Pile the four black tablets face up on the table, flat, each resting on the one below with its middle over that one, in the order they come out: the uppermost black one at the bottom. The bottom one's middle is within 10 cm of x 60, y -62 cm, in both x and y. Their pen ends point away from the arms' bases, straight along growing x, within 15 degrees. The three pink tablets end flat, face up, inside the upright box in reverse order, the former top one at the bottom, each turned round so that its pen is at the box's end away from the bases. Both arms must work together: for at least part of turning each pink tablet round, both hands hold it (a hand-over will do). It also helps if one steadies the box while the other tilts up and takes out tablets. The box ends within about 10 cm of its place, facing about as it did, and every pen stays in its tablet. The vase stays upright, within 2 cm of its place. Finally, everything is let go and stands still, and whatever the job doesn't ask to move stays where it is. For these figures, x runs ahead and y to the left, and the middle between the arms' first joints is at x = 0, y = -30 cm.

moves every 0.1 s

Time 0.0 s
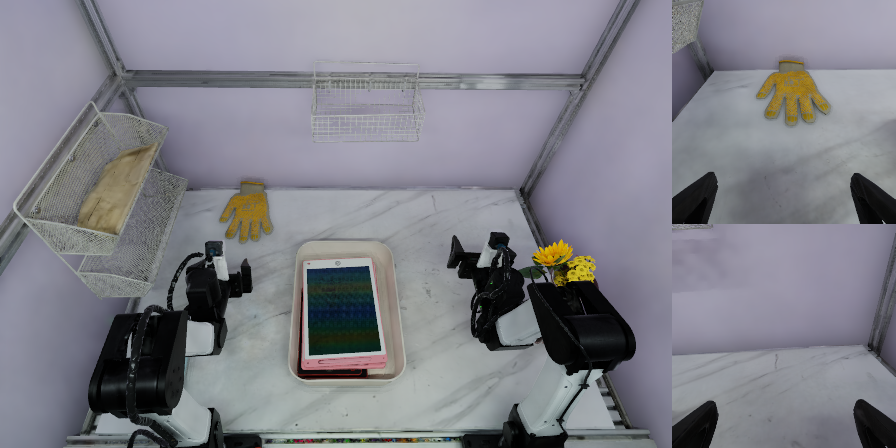C550 R590685395502502600600505498095 L436697385495533594600504504096

R487501494495496495500 L509502497493501498493
R474501487491492490500 L518504495486502497493
R465502480487489486495 L525502492480502496490
R460504475485487483495 L527499490478502495493
R462514472482486482494 L525504484474501495490
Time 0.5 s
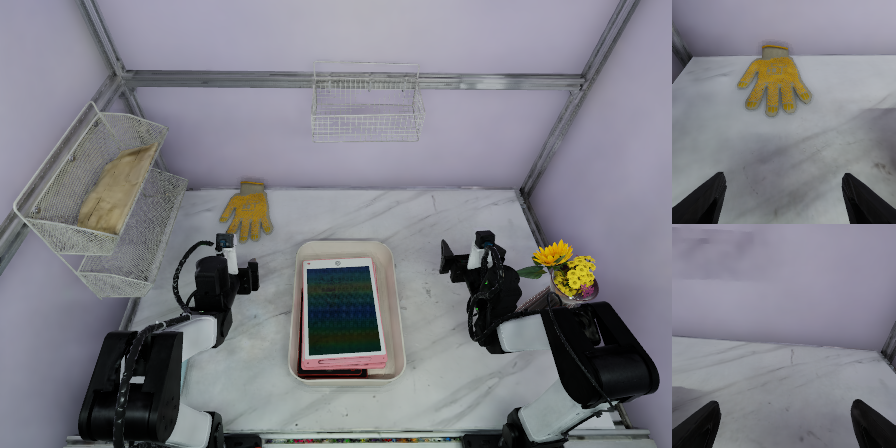C550 R581681391493507599600496507091 L443695384500545590600501499083

R464523469479486481500 L523512478471500495493
R466527467478486480495 L523514474469500496490
R466527465479485480500 L524511472470500496494
R468525465479485479500 L524506470471499497490
R469521466480486479500 L524503469471499497493
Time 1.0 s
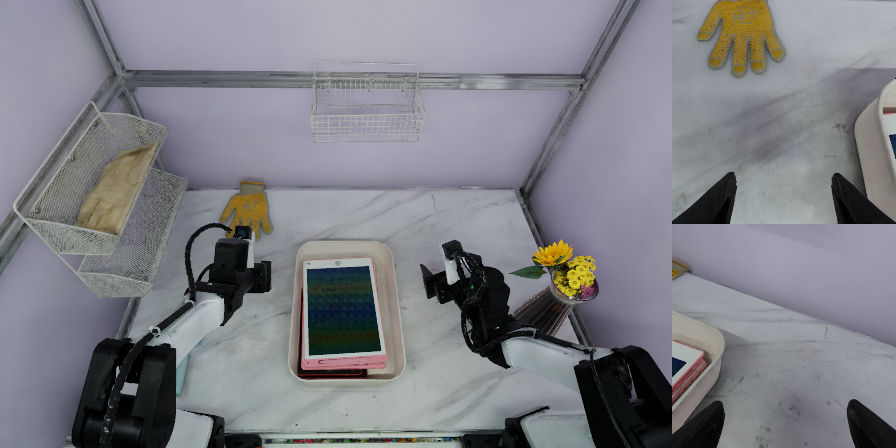C550 R564686378476532592592478532085 L456696378508572569600494495066

R471515467481486479494 L523501467471499497490
R473511467483486480494 L522502466471499498494
R477511466483487479494 L523506463469499498490
R479511465483487479500 L524508461468500498493
R480510464483487479500 L525505461468500498490
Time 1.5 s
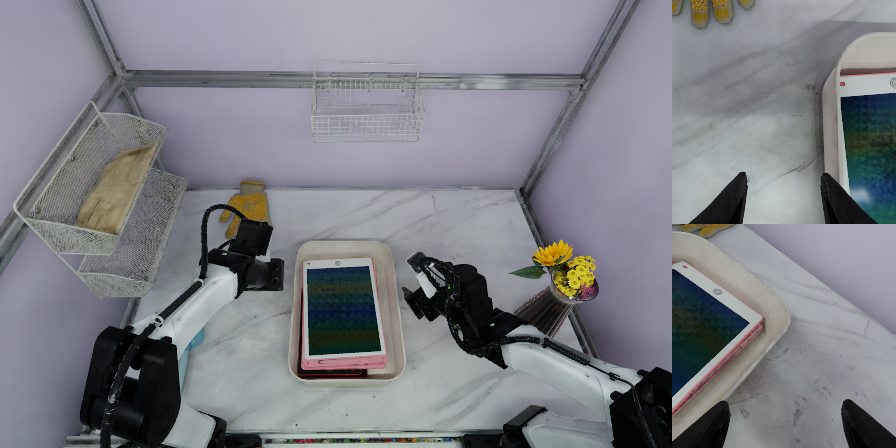C550 R550688367468554578577467555078 L466693370511589544599490496051

R481508463484487479500 L526502461469500497494
R482508460484487479494 L526499460469500497491
R483508459484486479494 L526498458469500498493
R485511458484486479494 L517500465476499499500
R486514458484487478500 L508502473483499500500
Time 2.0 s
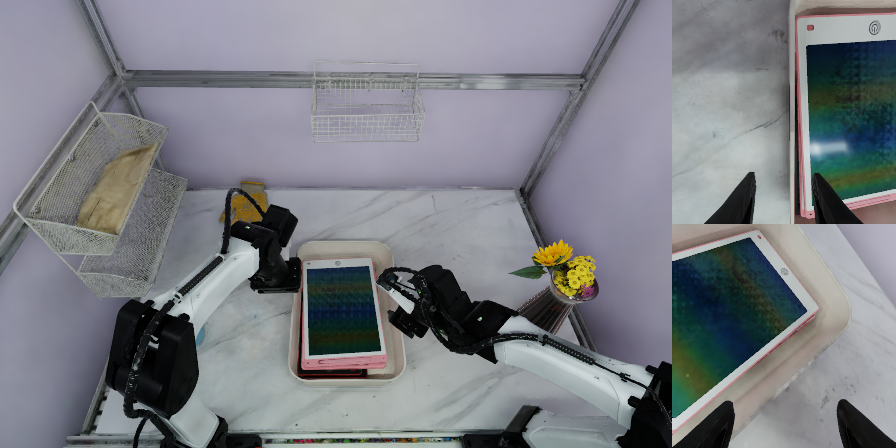C550 R538688353466572560556464575070 L476691361514597518599486497040

R487515457484487478500 L499503480488498501500
R487513458484486478500 L498502487492498501500
R487509461485487478494 L500501492494499500500
R487507463486486478494 L500500494496499500500
R485506466486486477494 L500500496497499500500
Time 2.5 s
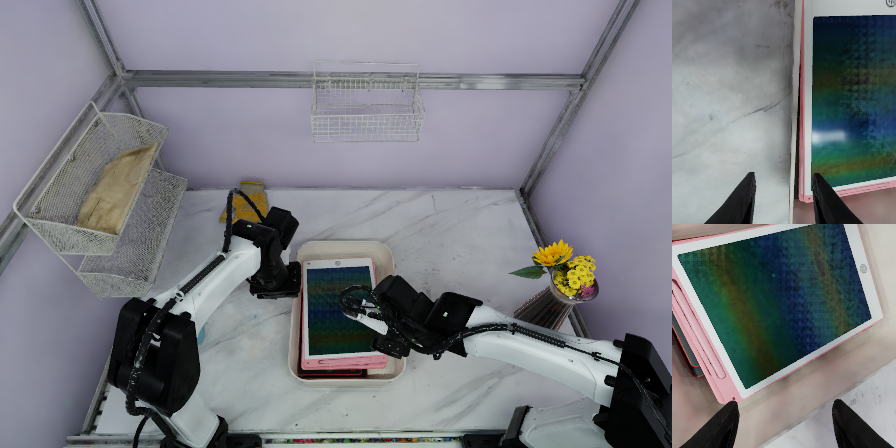C550 R526691339474588540531468589064 L476692358514598511599486499040

R485506470485487477500 L500500497
R484506476485488478495
R487506480486489479500
R492506483487490482500
R495506485488492484500
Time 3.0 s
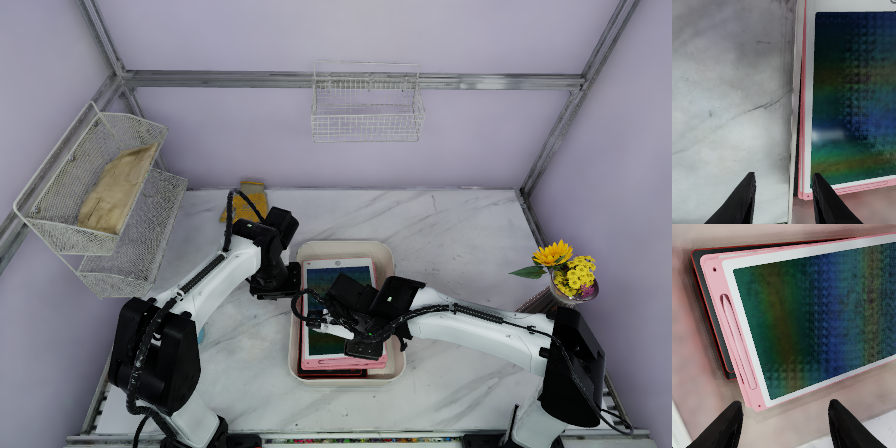C550 R515691336486595528514474596059 L476692357514599510599486500040

R499507486489493486500
R500506487490494488500
R502506488491495489500
R502505489492495490500
R502504489492495491500
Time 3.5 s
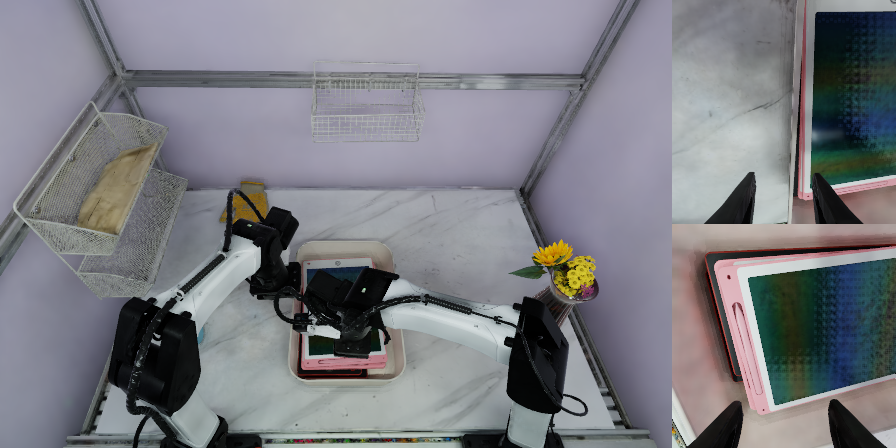C550 R510693335494598519506481598059 L476692357514599510599486500040

R502504489492495491500
R502504489492495491500
R504503489493496492500
R507503489494497493500
R510502489495498494500
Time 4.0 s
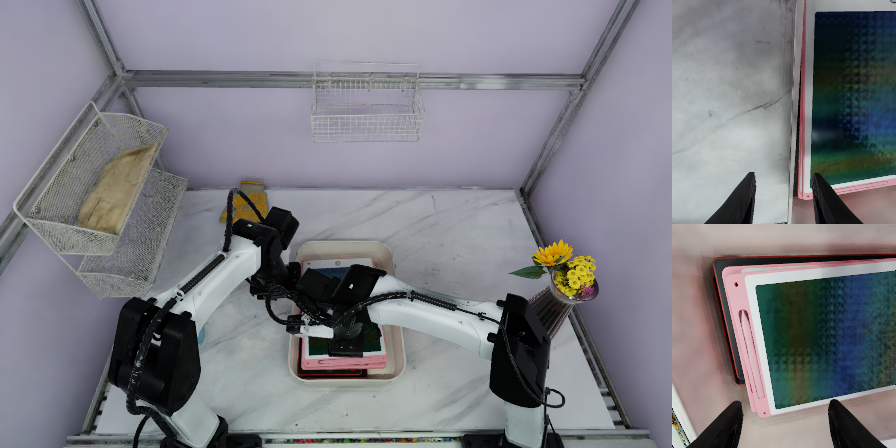C550 R508694335497599516503484599059 L476692357514599510599486500040

R509501490495498495500
R509501490496498495500
R509501491496498495500
R508501492496499496500
R505501494497499497500
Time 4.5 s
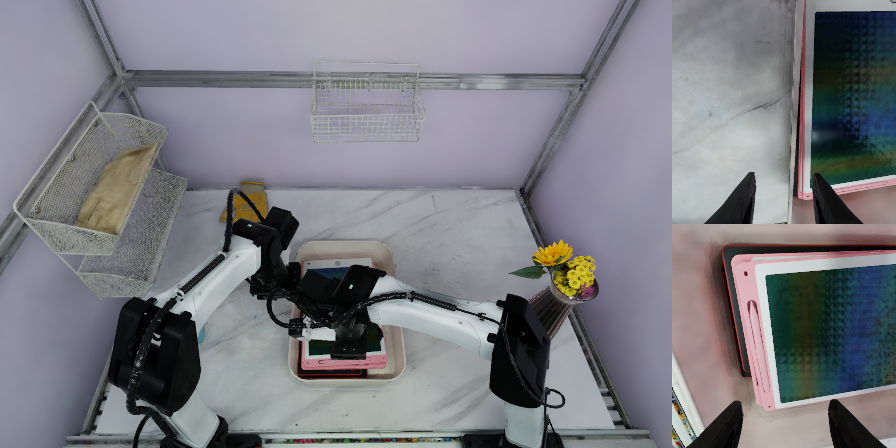C550 R510694333499599513501487599059 L476692357514599510599486500040

R503501497
R501501499
hold
hold
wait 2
L507510495500500500492
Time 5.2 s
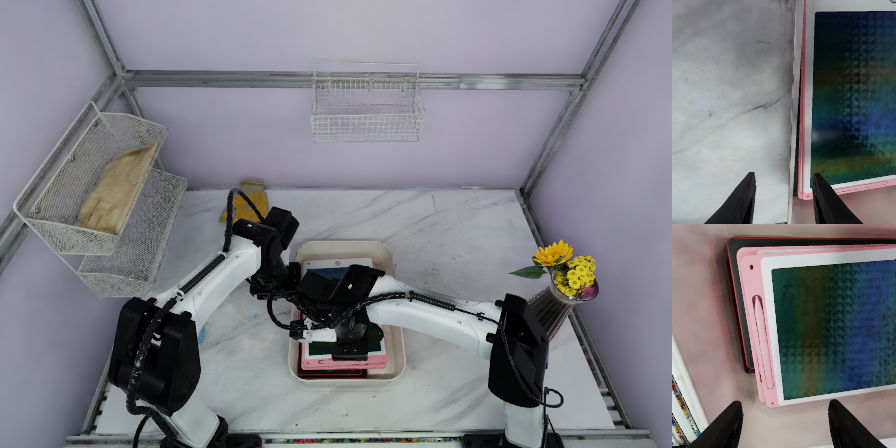C550 R511694332501599511500489599059 L476692357514599510599486500038

L513517490500500500492
L513520489
L508523493
L503521501
L501521504
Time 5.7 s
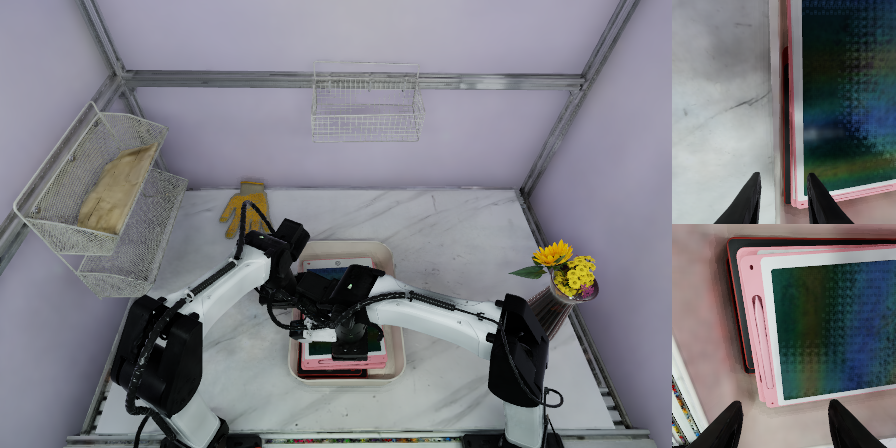C550 R511694332501599511500489599059 L480698354514599509599486499032

L501521503
L501518502
L500516501
L500515500
L499515499
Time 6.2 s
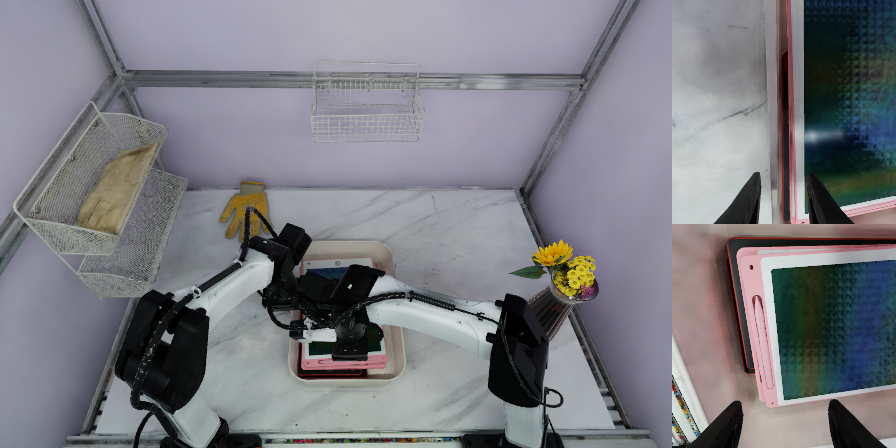C550 R511694332501599511500489599059 L481702356515598510599485499032

L499516499
L499516499
L499513499
L498510498
L498508497
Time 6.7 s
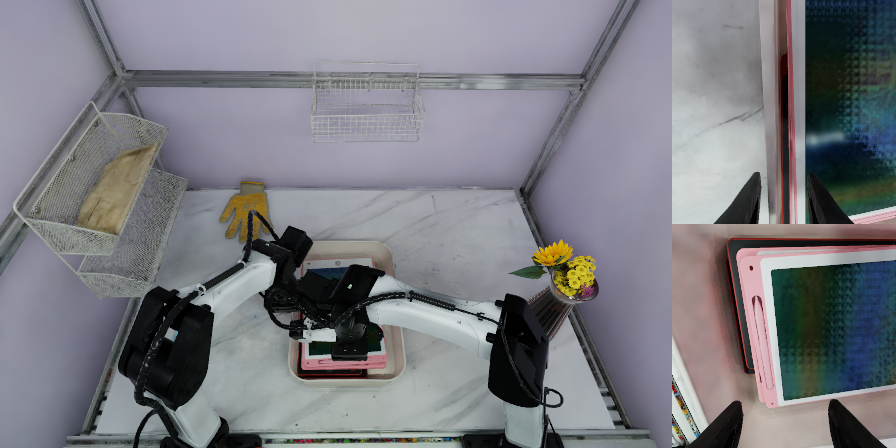C550 R510694332501599511500489599059 L482705356515598510599485499032

L497508497
L497508496
L497508496
L497506497
L498503499
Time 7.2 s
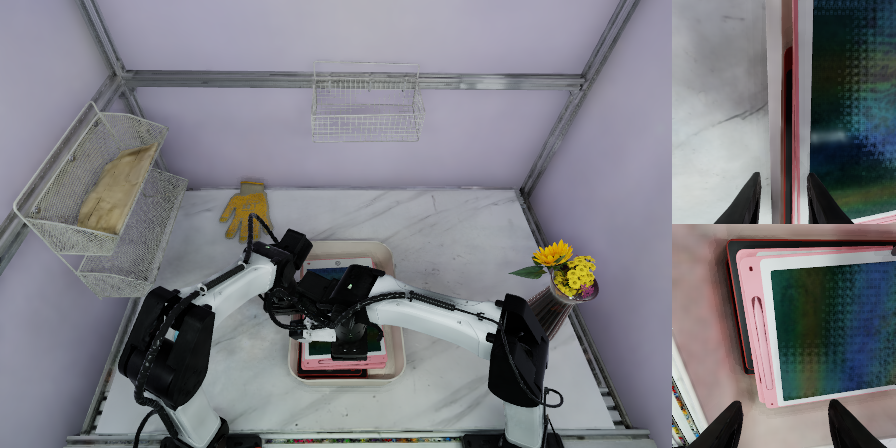C550 R510694332501599512501488599059 L481706355515598509599485500032

hold
hold
hold
hold
L500500500500500501467
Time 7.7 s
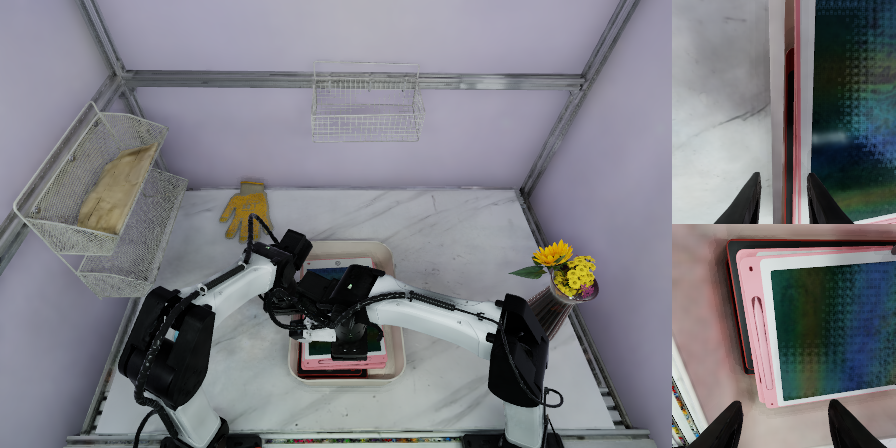C550 R510694332501599512501488599059 L481707355514598510599486500032

L500500500500500500467
L500500500500500500487
L503499500
L503499500
L502500500
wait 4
R509500500 L510500501
R518500500 L519500501
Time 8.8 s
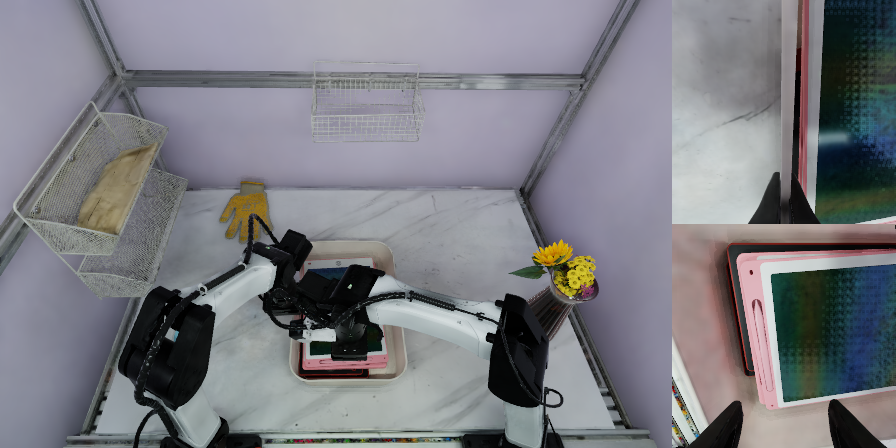C550 R511695332501599511500489599059 L481707355513599510599487500005

R527500500 L527500501
R532495500 L533499503
R530489503502500503500 L534499503
R529489503502500503500 L533499503
R527492502502500503500 L530500502
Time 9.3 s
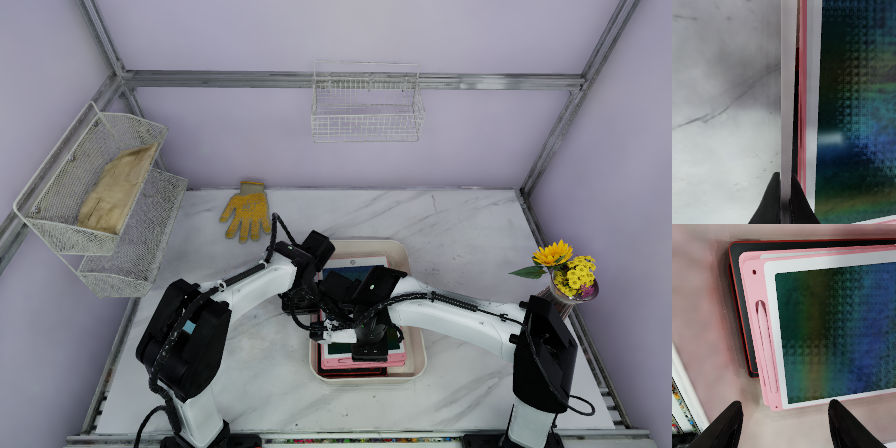C550 R521696332502599511501489599059 L492707356513599510599486501005

R525494501 L526500502
R521495500 L522500502
R514494500 L515500501
R512495500 L513500501
R512495500 L512500501
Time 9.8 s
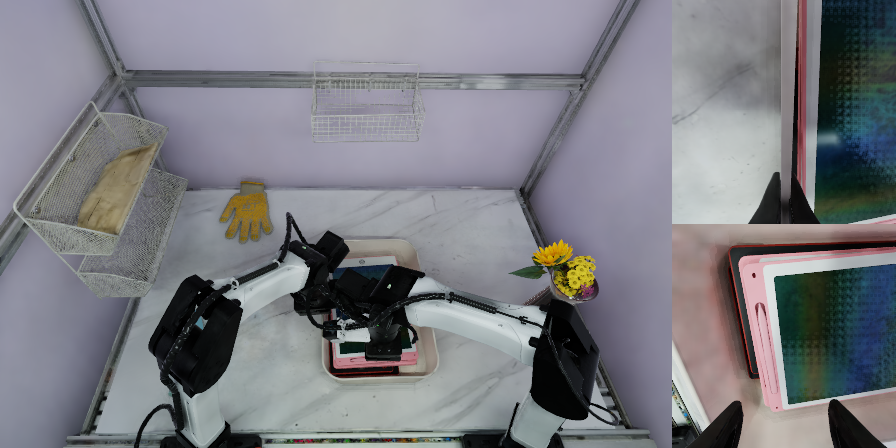C550 R527696332502599511500489599059 L498707356514599510599486502005

R515495500 L514500502
R515494499 L515500502
R514494499 L514500501
R513495499 L513500501
R511496499 L510500501
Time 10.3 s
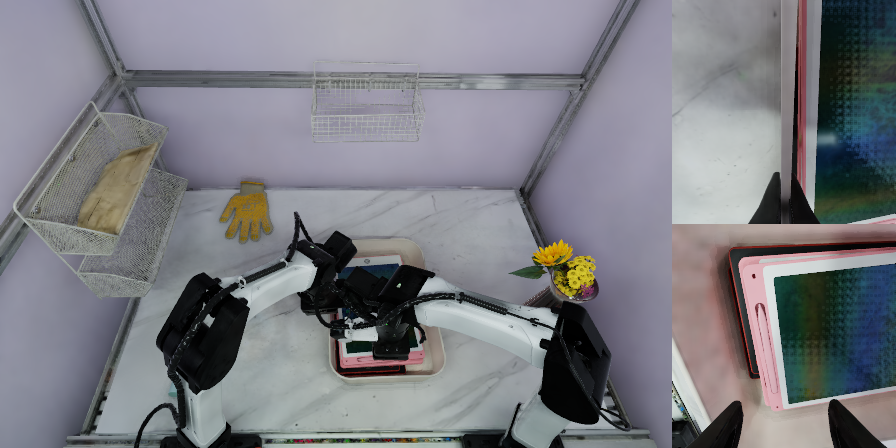C550 R531695333502599512500488599059 L501707356514599510599486502005

R508496498 L508500501
R506496498 L506500501
R505496498 L505500501
R505496498 L504500501
R505496498
